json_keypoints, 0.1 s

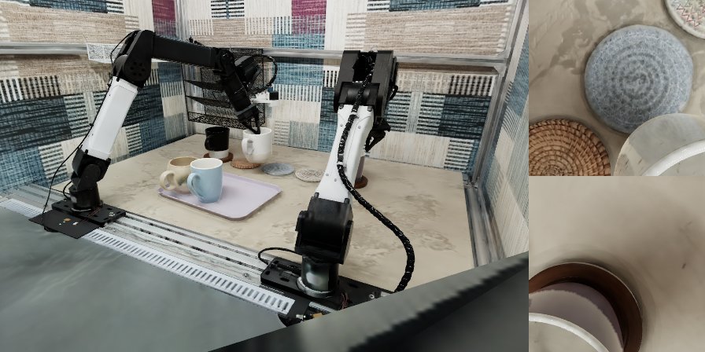R 523 -261 106, 26 20 -95, 61 -79 0, 32. L 456 65 137, 31 -34 -89, -76 -65 -2, 9. Camera -446 -425 395, 82 42 -38, 46 -89 0
{"right": {"points": [492.0, -285.0, 219.8, 507.0, -240.7, 106.3, 539.0, -281.8, 106.5]}, "left": {"points": [418.2, 106.2, 243.1, 444.7, 55.9, 136.5, 466.5, 74.3, 137.0]}}

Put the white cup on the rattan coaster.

{"right": {"points": [470.4, -286.8, 274.3, 495.7, -236.1, 165.3, 527.6, -277.6, 166.0]}, "left": {"points": [465.7, 152.2, 233.0, 489.0, 106.4, 124.1, 504.5, 119.0, 123.9]}}
